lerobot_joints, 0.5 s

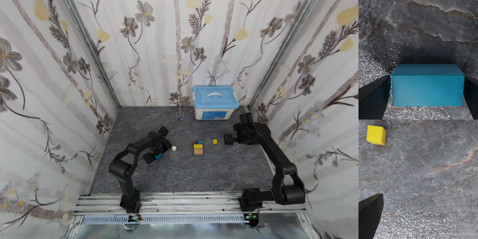R joints 4 81 70 -62 1 4, 302 -287 162, 31 0 -95, -1 -100 -1, 74. L joints -23 102 62 -49 -4 -65, 286 193 21, 5 6 -100, 66 -75 -1, 57. Camera -121 64 894, 63 -1 -77, -1 -100 0
{"right_j1.pos": 4.0, "right_j2.pos": 80.6, "right_j3.pos": 70.4, "right_j4.pos": -61.7, "right_j5.pos": 0.9, "right_j6.pos": 4.3, "right_grip.pos": 86, "left_j1.pos": -23.3, "left_j2.pos": 102.1, "left_j3.pos": 62.0, "left_j4.pos": -48.5, "left_j5.pos": -4.0, "left_j6.pos": -64.8, "left_grip.pos": 66}

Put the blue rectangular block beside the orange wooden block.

{"right_j1.pos": 4.0, "right_j2.pos": 80.6, "right_j3.pos": 70.4, "right_j4.pos": -61.7, "right_j5.pos": 0.9, "right_j6.pos": 4.3, "right_grip.pos": 86, "left_j1.pos": -22.5, "left_j2.pos": 101.1, "left_j3.pos": 62.0, "left_j4.pos": -49.3, "left_j5.pos": -4.0, "left_j6.pos": -64.0, "left_grip.pos": 47}
